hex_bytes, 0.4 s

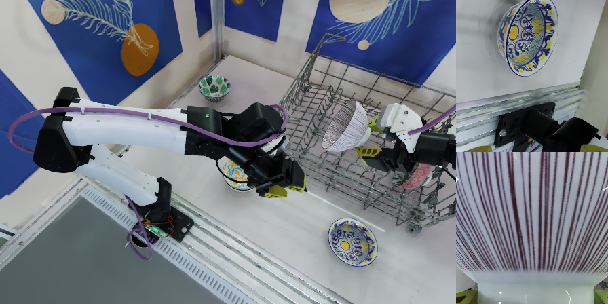R 284 408 318, -60 52 61, 45 -40 80, 47. L 138 497 245, 73 64 -24, 64 -77 -10, 38. Camera 707, -1 82 58, 100 1 0

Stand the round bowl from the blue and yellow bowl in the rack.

6A59986F582E65D7CBFC376286795098087C7D597C
